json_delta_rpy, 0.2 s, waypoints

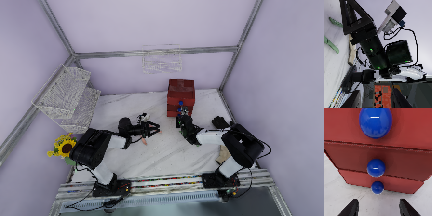R 379 -135 117, 91 0 -41, 0 -100 -1, 50. L 262 34 182, 2 -100 -1, 2 -1 100, 38. Camera -126 19 847, 63 -3 -78, -7 -100 -2

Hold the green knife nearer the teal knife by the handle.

{"right": {"position": {"x": -50.9, "y": -10.0, "z": -24.6}, "rotation": {"roll": -0.3, "pitch": 9.3, "yaw": 13.5}, "grip": 0.56}, "left": {"position": {"x": 0.0, "y": 0.0, "z": 0.1}, "rotation": {"roll": 0.1, "pitch": 0.0, "yaw": 0.1}, "grip": 0.41}}
